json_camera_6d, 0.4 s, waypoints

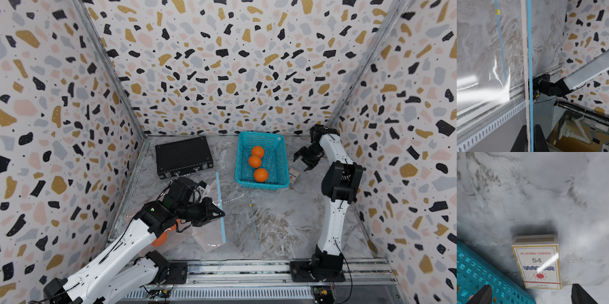R 377 68 992, -21 58 78, 66 68 -33, 66. L -26 221 667, 81 27 52, 56 -58 -59, 3. Camera 882, 2 -64 -77
{"right": {"position": [0.377, 0.068, 0.992], "rotation": [0.720, -0.449, 0.530, 0.661, 0.676, -0.326], "gripper": 0.066}, "left": {"position": [-0.026, 0.221, 0.667], "rotation": [-0.145, -0.768, 0.624, 0.563, -0.582, -0.586], "gripper": 0.003}}

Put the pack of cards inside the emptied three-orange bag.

{"right": {"position": [0.365, 0.100, 1.019], "rotation": [0.732, -0.358, 0.580, 0.638, 0.660, -0.397], "gripper": 0.077}, "left": {"position": [-0.026, 0.220, 0.667], "rotation": [-0.145, -0.769, 0.623, 0.564, -0.582, -0.587], "gripper": 0.000}}
